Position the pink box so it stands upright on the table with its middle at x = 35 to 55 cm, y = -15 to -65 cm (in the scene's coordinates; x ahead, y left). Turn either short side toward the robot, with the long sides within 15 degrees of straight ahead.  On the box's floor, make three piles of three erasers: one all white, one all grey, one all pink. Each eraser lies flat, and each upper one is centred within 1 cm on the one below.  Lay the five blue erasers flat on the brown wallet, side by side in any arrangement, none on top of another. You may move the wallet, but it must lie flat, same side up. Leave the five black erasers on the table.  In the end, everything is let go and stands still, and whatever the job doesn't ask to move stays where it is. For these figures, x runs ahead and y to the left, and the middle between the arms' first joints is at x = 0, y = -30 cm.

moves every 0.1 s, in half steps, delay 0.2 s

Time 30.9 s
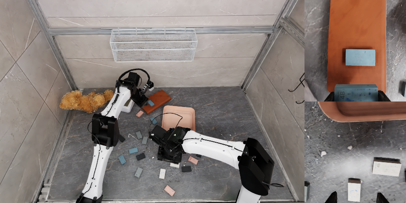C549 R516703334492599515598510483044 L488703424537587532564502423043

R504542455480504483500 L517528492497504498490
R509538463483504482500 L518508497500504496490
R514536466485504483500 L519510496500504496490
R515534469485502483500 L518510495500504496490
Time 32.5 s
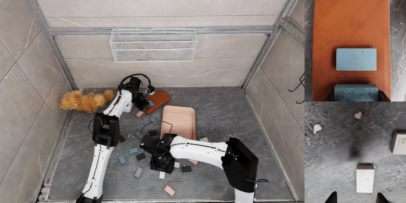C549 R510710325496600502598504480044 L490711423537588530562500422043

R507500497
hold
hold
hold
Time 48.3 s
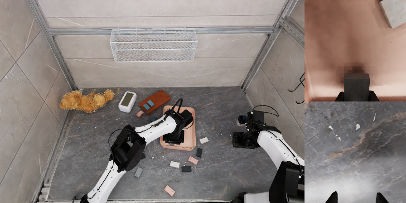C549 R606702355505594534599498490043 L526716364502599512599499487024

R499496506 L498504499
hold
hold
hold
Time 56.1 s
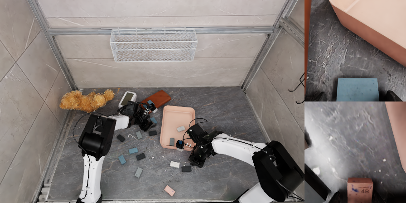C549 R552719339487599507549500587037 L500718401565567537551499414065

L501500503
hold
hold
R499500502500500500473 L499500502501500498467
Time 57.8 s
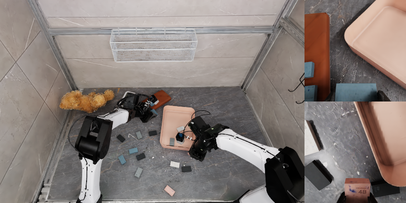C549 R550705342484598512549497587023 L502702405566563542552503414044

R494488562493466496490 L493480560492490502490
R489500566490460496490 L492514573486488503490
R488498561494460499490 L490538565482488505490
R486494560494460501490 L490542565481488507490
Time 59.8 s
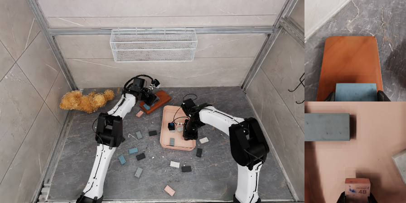C549 R546715369487599504514498599023 L505706435560565546560500420044

R498518492495498504490 L488526500
R498512492495498504490 L490518501
R498508492495498504490 L490514501
R498506492495498504490 L490514501
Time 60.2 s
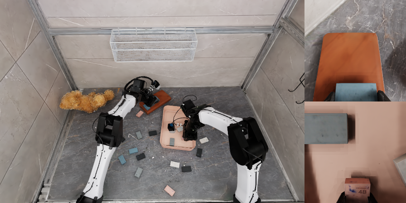C549 R546717370487599504514498599023 L505708435560566545560500420044

R498506492495498504490 L488516500
R498506492495498504490 L488514500
R500506493 L491512499
R500504496 L496506500
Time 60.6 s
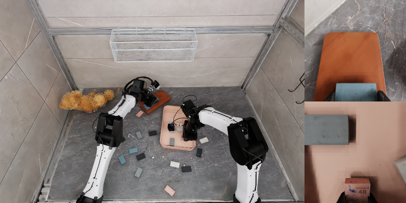C549 R545717369486599503514499599023 L504709435560566546561500421044

hold
hold
hold
hold
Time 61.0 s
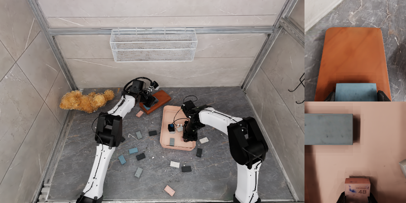C549 R545717369485599502513500599023 L503710435559566546562499421044

R501500498498500499521 L502504497497500501490
R501502498498500499521 L500508496
R501502498498500499516 L500508496496500502515
L500506496496500502515
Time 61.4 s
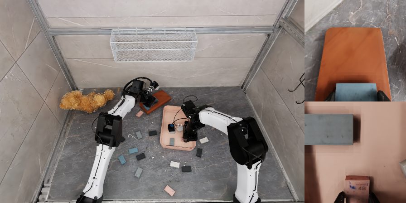C549 R545717369485599502513500599035 L503710435559566546562499421044

R499484502504500500500 L500504496497500501511
R497470505508500503500 L500502496
R499444506510500504500 L504476498501502498500
R499420506510500504500 L504450500506502499500
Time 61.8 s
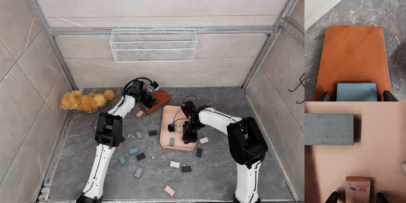C549 R545718369485599502513500599044 L503710435559567546562499421057

R497410505510500504500 L501422498508502498500
R494412506512500503500 L497392498511502497500
R496432500509500501500 L497382498512502496500
R495436490 L492374486515502495500
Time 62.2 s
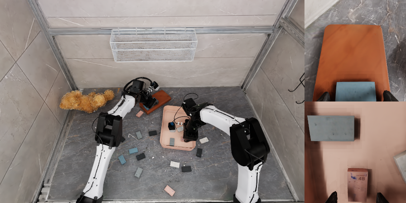C549 R545712369484599503513500599044 L503710435559568545562498421057

R491430487 L485372474515502495500
R490428486507502500500 L473392450514504497508
R486432482508502498500 L466412438515504495508
R487444483508504498500 L468432442515506495500
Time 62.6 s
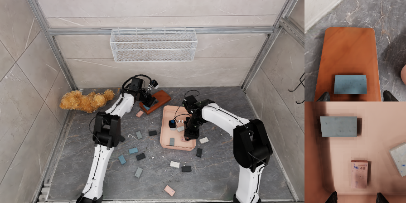C549 R545707368485599502513500599044 L502704431558568544562498422059

R487456480507504497500 L469440445518506495500
R488464478508506495500 L473444445520508494500
R485466474508506495500 L470448434519510493500
R489468479508504495500 L482438458520510494500
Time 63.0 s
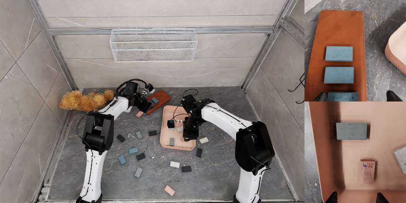C549 R543703364485599501513501599044 L495703419558570542562496422065

R491474473506504494500 L481436459521510492500
R491480469507506493500 L478440453521510492500
R488480459505506492500 L470454431518510495500
R490478468506506494500 L480450452518508495500
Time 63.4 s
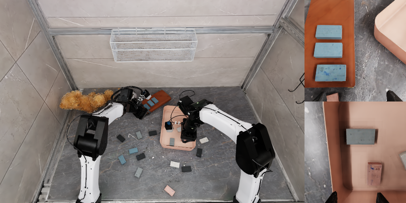C549 R540701361487599501514501599044 L490704409559569542561496421065

R489476469508506495500 L481448455519508496500
R490480468507508493500 L480454450518510495500
R486480458507506493500 L471464430515510495500
R487480468506506494500 L479460451515510495500
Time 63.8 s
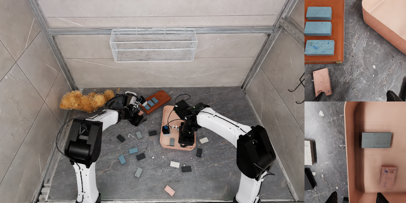C549 R538701355490599500515502599044 L485705399559569541560496420065

R491480469506508494500 L480460452518510495500
R491480469506508494500 L479462447518510495500
R488480462507508493500 L472472428515510495500
R491480469508506495500 L479466447515510495500
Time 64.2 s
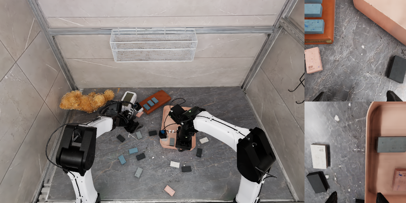C549 R534702349493600499516503599044 L480706387560569540559496419065

R494480472508506495500 L481466451515510495500
R494480475508506495500 L480470445515512495500
R492482471508506495500 L473480426512512496500
R493482477508504495500 L481476443512510496500
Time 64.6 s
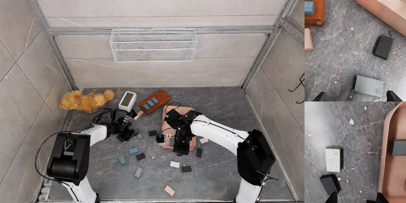C549 R532702344495600498517503599044 L475706378561569540558497419065

R498484480507506497500 L481478443512510496500
R498486485507506497500 L481482436510512495500
R497490482507506497500 L472488421509512496500
R498488485508504498500 L482484439509512496500
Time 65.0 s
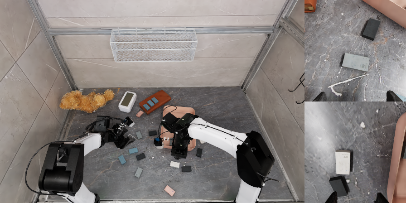C549 R530702340497600497518503598044 L470707368561568540557497418065

R499494487508502498500 L484488436508512495500
R498498492508502498500 L483494430505512496500
R496502495510502499500 L477500417503512495500
R494500499511502502500 L486494432505512496500
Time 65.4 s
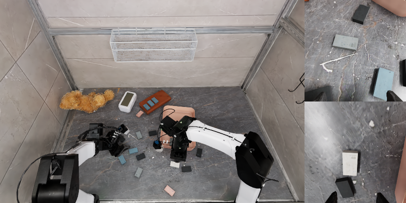C549 R530704337499600496519504598044 L465708359562567541556499417065

R493508500511502502500 L491494440505512496500
R492510502511502502500 L495494445505512496500
R492512502511502502500 L494496446503512495500
R491512504511502502500 L498496451503512495500
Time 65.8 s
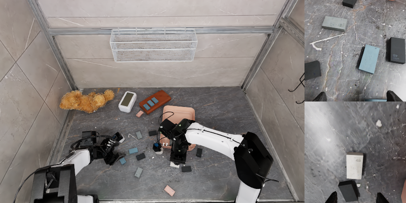C549 R530707335500600495519505598044 L460710349562568540555499416065

R492510505509502501500 L502494459503510495500
R494504506509502501500 L507492467503510495500
R494506506509502501500 L506490471504508493500
R496510502508502498500 L505490473504508493500
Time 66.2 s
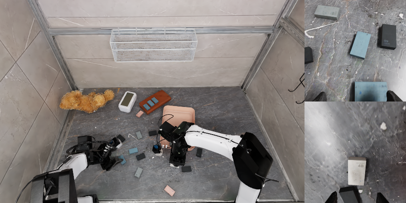C549 R529709335499600496520504598044 L458712344562568539553499415065

R496514502508502498500 L505492473503508492500
R493514503508500498500 L505492473501508494500
R495516504507500497500 L505492473501508494500
R497512505507500497500 L509492475501506494500
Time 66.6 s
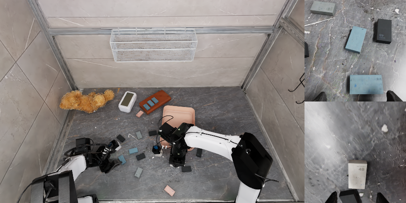C549 R529711334499600497520503598044 L456712342563568538553499415065

R498508503506502499500 L511490479503506492500
R500502504507502500500 L512486484504506493500
R500500504507502500500 L512486489504506493500
R499498506508500498500 L512486489504504493500
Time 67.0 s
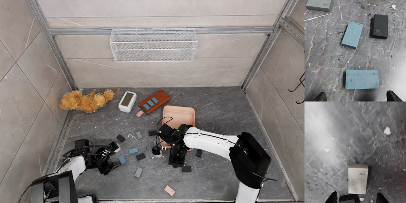C549 R528712334499600497520503598044 L456713340563568537552499415065

R499498506508500498500 L512486489504504493500
R497496505506500499500 L509488489501504494500
R498496503 L506492494
R501496503 L502498497
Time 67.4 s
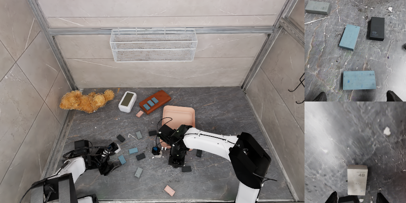C549 R528713334500600498520502598044 L457712340564567538551500414065

L502498501
hold
L498498503
hold
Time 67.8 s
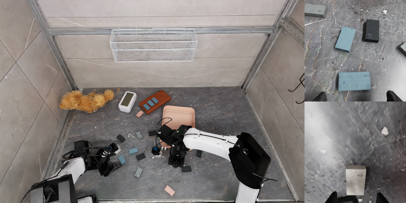C549 R528713335500600499520501598044 L458711339566566537550498413065

R498496499 L498498503
L500498504
L500498504
L500498504
L498498503
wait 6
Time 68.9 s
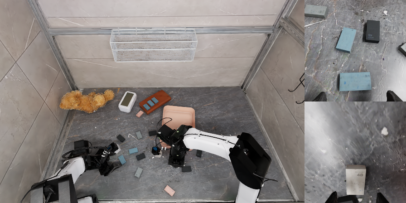C549 R528712335500600499520501598044 L458711339566566537550499413065

hold
R498512499500502500500 L504514505500496500500
R499520497 L509522508500492500500
R499528497500504500500 L511530509500490500500
R500528496 L510532504499490502500
R498526499 L505528508499492502500
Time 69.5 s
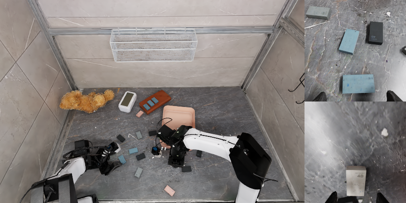C549 R528713334500600500520500598044 L458712340566565538551499414065

R498526499 L504524509501494503500
R500528500 L506524509
R501530498 L508526503
R503532499 L508526503
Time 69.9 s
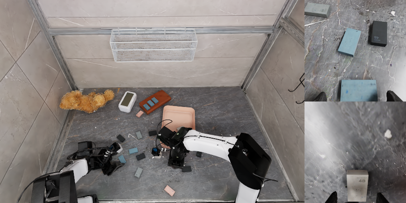C549 R528715334499600501521500598044 L460715341565565540553499415065

R503528499 L504522500
R503526499 L500516500
R504524498 L499512497
R504524498496502495500 L499512494
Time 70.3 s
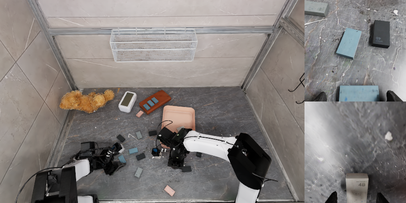C549 R528716334498600501521499598044 L461717342565564540553499415065

R505524496496502495500 L500514493
R505524496496502495500 L500514493
R505522496 L500512493
R504514498 L499508497
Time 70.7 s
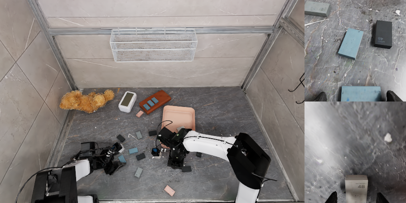C549 R528717334498600501522499598044 L461717342565565541554500416065

R501506498
hold
hold
hold
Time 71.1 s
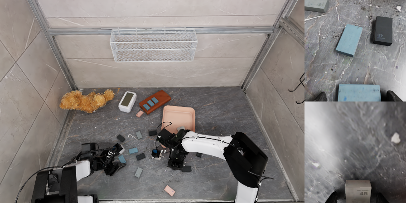C549 R528719334500600500522500597044 L461718342564565541554500416065

hold
R500500500500500500466 L501500498498500499466
R500500500500500500466 L499500497498500499466
R500500500500500500483 L499500497498500499482
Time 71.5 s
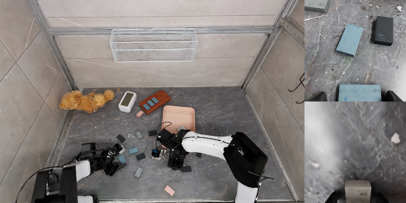C549 R528719334500600500523500597036 L461718342564565541554500416057

R500498500500500500488 L499500497498500499488
R496488502502500504488 L499490502503500499488
R494478506506500506488 L500482504507500500488
R494454506506500506490 L496460502509500501490
R495430504507500507490 L493438500509500501490
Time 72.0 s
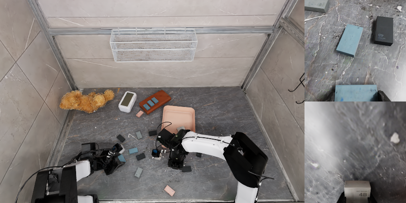C549 R528719334500600500523500597023 L461718342564565541554500416044

R496420510506498509490 L500442512
R495418516506496509490 L506454528503498499490
R499422521504494505490 L521470549498496499490
R505426522503492502490 L533474568497492501490
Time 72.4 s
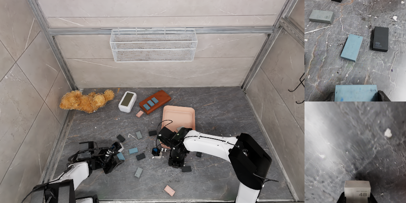C549 R528714334498600501522499597023 L461711343563564544555503416044

R507438519502494501490 L522476566502490501490
R512446519502494501490 L520470581506486501490
R513452517502492501490 L522468589509484501490
R512452522502490501490 L531464605509484501490
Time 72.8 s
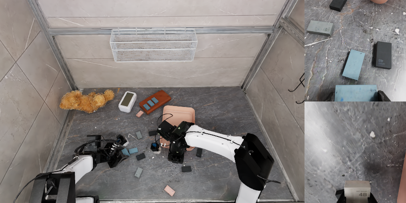C549 R527706337497600502520499598023 L466710348563566540554499416044

R507458519502492504490 L521466587512486500490
R508466524502490504490 L520464588512484500490
R511472528502490501490 L525464591512484500490
R511472535502488501490 L537462603510486499490
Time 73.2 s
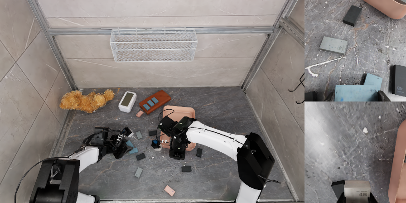C549 R528703339498600502517499599023 L471709358561567542558498419044

R507478530502490501490 L527464588512488500490
R512488534500486500490 L525464589512486500490
R514492537498484499490 L527464588510486499490
R514490549498482499490 L536464601510486499490
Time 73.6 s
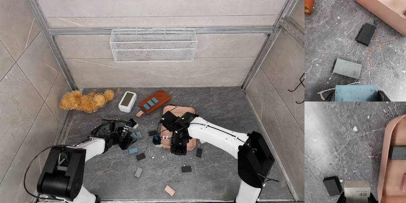C549 R529700343497600502512498599023 L476707370558568545562499422044

R511490540500484500490 L527464585510486499490
R512490538500482500490 L528464584510486499490
R513490539500480500490 L528466586508486498490
R515490552500478500490 L537464599508486498490
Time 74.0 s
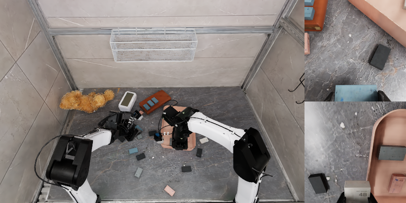C549 R531700349498600502507498600023 L481705380556568547565499424044

R514492542500482500490 L527470578506488499490
R515492540498482499490 L527472574504488500490
R516492538498480499490 L529474575503486499490
R517490548498478499490 L536472589503486499490
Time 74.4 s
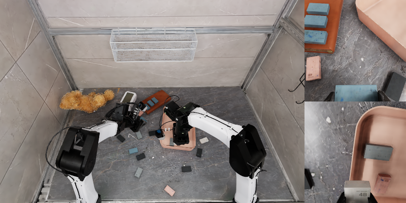C549 R533701356498600502498498600023 L487702392554566551569500427044

R516492538498482499490 L528478572503488499490
R516494538498482499490 L526478571502488501490
R517496537498480499490 L527478574502486501490
R518496547498480499490 L536474586502486501490
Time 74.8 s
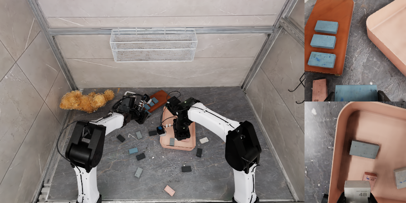C549 R534701363498600501490498600023 L493700403552567553572500430044

R519494538498484499490 L527478569502488501490
R517500537498482499490 L527482566502488501490
R519504533497482498490 L526486571502486501490
R518510542497480498490 L534486585502486501490
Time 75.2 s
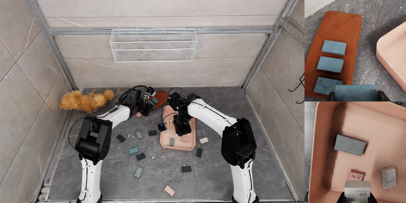C549 R536701369498600501484498599023 L498698413550566555574500433044

R518508535497484498490 L527488566502488501490
R519510533498484499490 L526490564500488500490
R520510536498482499490 L527492566499488502490
R519510541498480499490 L531490579502486501490
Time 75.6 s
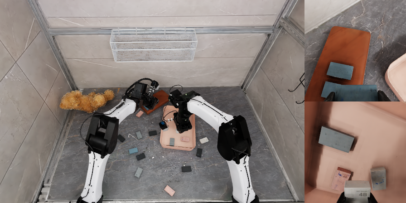C549 R537704375499600500477499597023 L504697424548566557577500436044

R521514546499480497490 L529506570499488502490
R523516543498480496490 L524524555496488502490
R520510529498484496490 L511524535496490502490
R518504523497486498490 L502536520496492502490
